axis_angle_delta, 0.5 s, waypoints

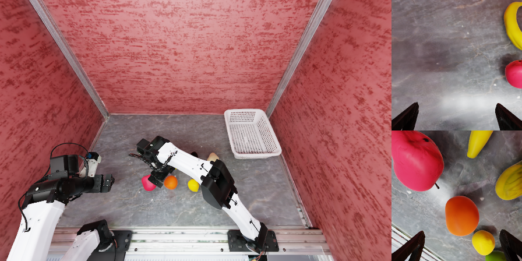R 244 70 101, 0 -1 -100, 85 -52 1, 90. L 197 334 161, 48 0 -88, 0 -100 0, 90. Camera -51 -62 800, 63 0 -77, 0 -100 1

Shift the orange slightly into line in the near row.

right position: -0.5 -0.9 1.4; rotation: 0.43 -0.05 0.90 1.6; gripper: 9.1
left rotation: -0.25 -0.14 -0.96 0.1; gripper: 9.1
